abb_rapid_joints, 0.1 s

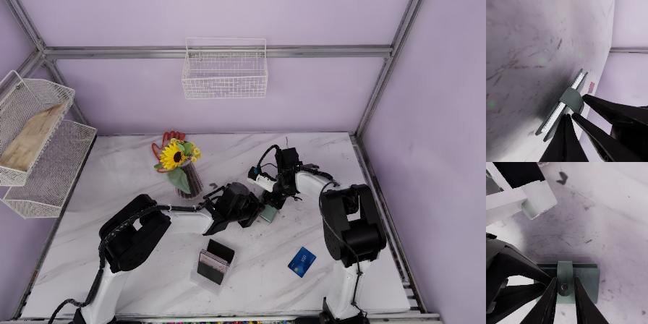R joints 13 109 71 -31 -21 -44, 393 -148 56, 24 43 -87, 88 -48 0, 21. L joints -48 127 76 14 5 -87, 367 -133 41, 46 -66 -60, 37 -47 80, 0. Camera -115 -65 882, 63 -1 -78, -2 -100 0
T_ROB_R: MoveAbsJ [12.6,108.7,71.1,-31.2,-21.2,-44.5], vmax, fine, tool0;
T_ROB_R: g_MoveTo 20.6;
T_ROB_L: MoveAbsJ [-47.7,127.2,75.8,13.8,5.5,-87.4], vmax, fine, tool0;
T_ROB_L: g_MoveTo 0.0;

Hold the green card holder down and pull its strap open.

T_ROB_R: MoveAbsJ [12.7,110.6,70.5,-29.0,-20.3,-44.3], vmax, fine, tool0;
T_ROB_R: g_MoveTo 9.6;
T_ROB_L: MoveAbsJ [-47.3,127.1,75.4,10.3,6.0,-87.4], vmax, fine, tool0;
T_ROB_L: g_MoveTo 0.5;
